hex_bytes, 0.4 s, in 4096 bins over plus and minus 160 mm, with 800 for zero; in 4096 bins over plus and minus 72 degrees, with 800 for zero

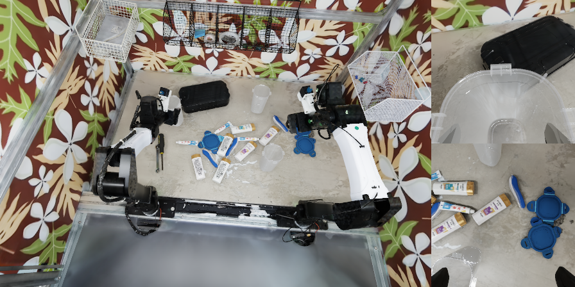R 321 688 455, -10 87 49, 98 -1 22, 94. L -183 806 600, 30 51 81, 94 -1 -34, 72. Camera 944, 1 88 47, 100 -2 0

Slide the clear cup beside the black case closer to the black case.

8008008008008008000006B77FC8A07FF7F57FD435
